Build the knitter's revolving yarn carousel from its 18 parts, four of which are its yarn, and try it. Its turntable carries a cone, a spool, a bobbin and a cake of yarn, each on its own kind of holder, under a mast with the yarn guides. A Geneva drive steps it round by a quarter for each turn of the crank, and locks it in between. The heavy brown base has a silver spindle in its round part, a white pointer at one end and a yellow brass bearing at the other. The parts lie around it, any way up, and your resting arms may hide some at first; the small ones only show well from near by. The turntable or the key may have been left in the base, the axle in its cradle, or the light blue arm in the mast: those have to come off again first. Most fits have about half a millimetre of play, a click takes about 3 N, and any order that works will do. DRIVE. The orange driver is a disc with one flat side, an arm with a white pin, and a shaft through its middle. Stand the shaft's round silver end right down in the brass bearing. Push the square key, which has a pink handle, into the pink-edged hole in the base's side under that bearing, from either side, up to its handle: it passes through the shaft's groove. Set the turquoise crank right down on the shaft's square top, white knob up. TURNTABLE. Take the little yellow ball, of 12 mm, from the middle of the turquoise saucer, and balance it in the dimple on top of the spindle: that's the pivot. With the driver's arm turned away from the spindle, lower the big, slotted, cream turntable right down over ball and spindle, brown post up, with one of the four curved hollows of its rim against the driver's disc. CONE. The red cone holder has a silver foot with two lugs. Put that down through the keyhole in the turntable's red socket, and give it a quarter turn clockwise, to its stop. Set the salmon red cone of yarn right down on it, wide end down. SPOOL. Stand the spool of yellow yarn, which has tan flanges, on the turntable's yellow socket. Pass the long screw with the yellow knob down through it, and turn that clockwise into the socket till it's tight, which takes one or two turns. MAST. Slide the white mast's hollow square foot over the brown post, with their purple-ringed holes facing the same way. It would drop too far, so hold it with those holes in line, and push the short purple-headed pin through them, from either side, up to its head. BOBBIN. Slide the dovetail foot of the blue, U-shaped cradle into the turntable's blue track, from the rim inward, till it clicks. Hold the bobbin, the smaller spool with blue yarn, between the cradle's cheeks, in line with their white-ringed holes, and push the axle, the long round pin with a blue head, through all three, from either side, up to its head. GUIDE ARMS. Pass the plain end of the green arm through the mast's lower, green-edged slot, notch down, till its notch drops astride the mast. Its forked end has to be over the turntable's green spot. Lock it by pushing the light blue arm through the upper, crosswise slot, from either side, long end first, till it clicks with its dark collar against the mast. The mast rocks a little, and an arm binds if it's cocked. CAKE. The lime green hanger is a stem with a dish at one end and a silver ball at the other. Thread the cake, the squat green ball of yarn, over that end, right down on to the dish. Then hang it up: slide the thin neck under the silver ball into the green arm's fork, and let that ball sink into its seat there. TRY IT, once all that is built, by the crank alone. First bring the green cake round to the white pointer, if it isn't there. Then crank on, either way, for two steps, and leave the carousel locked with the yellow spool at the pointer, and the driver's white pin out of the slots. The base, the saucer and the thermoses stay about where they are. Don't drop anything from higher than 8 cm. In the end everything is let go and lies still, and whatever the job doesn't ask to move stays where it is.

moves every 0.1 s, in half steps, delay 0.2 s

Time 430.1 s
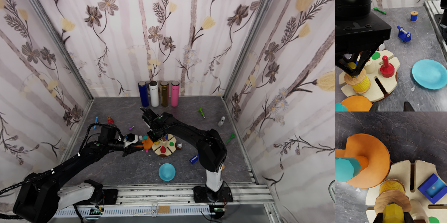C550 R480686355486596523577496564021 L458679334590541515511512401025

R500518502
R500518500
R500518500
R500518500
R500500500500500500490
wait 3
R500502498498500500514 L486502497496498502500
R500504496498500500514 L470502496494496503500
R500504496498500500513 L444492495492488503500
L428478496494484501500
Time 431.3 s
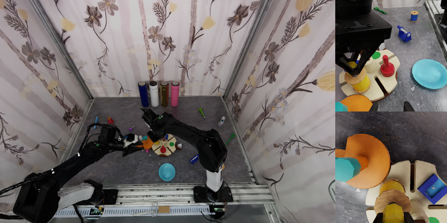C550 R480686355485596524577496564027 L457680335590542515512510401025

L436472493496488502500
R506490495498500498500 L437468489498486500500
R513480487496500496500 L435470485498484500500
R517476483497500494500 L435470485498482498500
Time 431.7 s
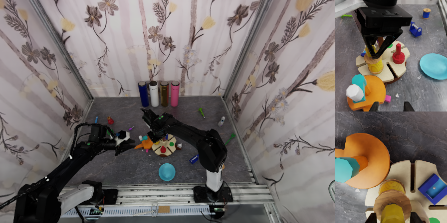C550 R480686355486596523577496564034 L446677336587543525523509403025

R526450474497500494500 L437462481500480498500
R531424466 L442460477500480498500
R533406463500498500500 L444462475500478496500
R542394455502496502500 L468474477500488496500
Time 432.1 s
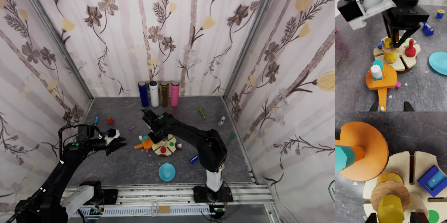C550 R482686353490597520576495564034 L435671336582543538537511408025

R546394450504492502500 L490488481
R553402446502490500500 L503496486
R549412448504476498500 L505496490
R544420454506462497500 L505496492
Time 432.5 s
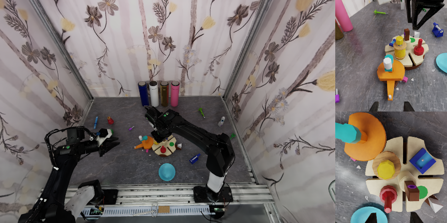C550 R488674348489597521576495565034 L429668335579542546545512412025

R531438466509450493500 L504496494
R520452482511444491500 L504496494
R509466491511442491500 L504496494
R506472495509442491500 L502498494
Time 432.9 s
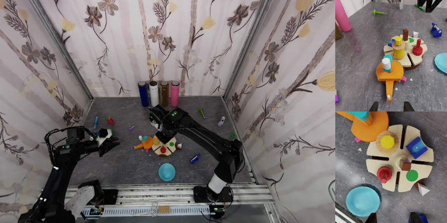C550 R493666343488597521565491575034 L429667334579542545545511411025

R502474494509442491500 L502498496
R500474496509440491500
R502478496507440489500
R502482496507442487500
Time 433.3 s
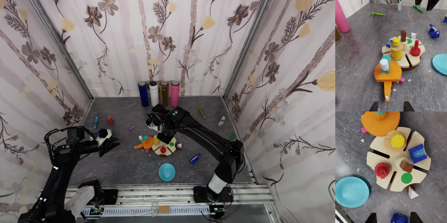C550 R493664342487597522542486590034 L429667334580541544544510411025

R502486498505442486500
R502490498505442486500
R502490498505442486500
R502488498505442488500
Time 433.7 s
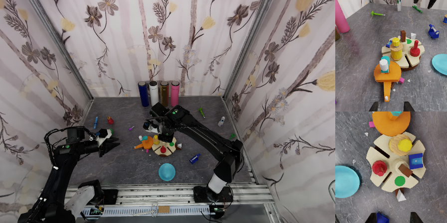C550 R492663342486597522516481597034 L429667334580541544544510411025

R502486498503440488500
R502486498503440488500
R502488496503440488500
R502490494503440488500
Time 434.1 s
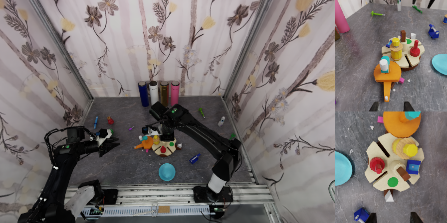C550 R492663343486597521488478597034 L429667334580541544544510411025

R502490494503440488500
R502490494503442488500
R502490494503442488500
R502490494503442488500
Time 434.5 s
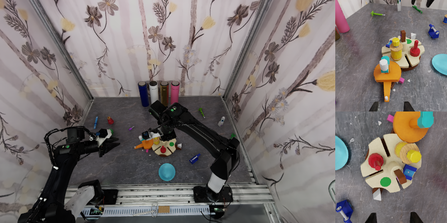C550 R492662343486597519461477589034 L429667334580541544544510411025

R502490494503440488500
R502490494501440488500
R504490494501440488500
R504490494501440490500
